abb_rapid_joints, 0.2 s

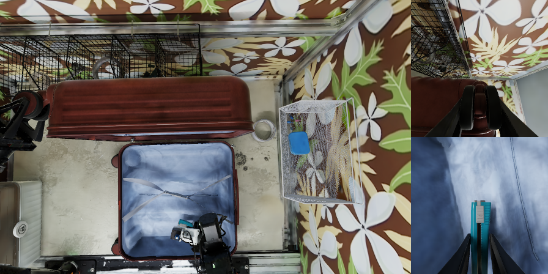R joints 13 64 38 -53 -23 -62, 171 -193 72, 6 43 -90, 97 -22 -4, 30. L joints -12 117 137 -19 30 -92, 548 108 483, 75 -66 -2, 2 0 100, 46. Camera 449 -241 933, 7 0 -100, -2 -100 0
T_ROB_R: MoveAbsJ [12.8,63.8,38.0,-53.4,-23.1,-61.6], vmax, fine, tool0;
T_ROB_R: g_MoveTo 30.0;
T_ROB_L: MoveAbsJ [-11.7,117.3,136.9,-18.7,29.8,-91.9], vmax, fine, tool0;
T_ROB_L: g_MoveTo 46.2;

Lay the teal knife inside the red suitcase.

T_ROB_R: MoveAbsJ [14.2,64.4,34.8,-46.2,-27.9,-63.3], vmax, fine, tool0;
T_ROB_R: g_MoveTo 24.3;
T_ROB_L: MoveAbsJ [-10.8,116.8,136.6,-18.9,27.7,-91.6], vmax, fine, tool0;
T_ROB_L: g_MoveTo 1.5;
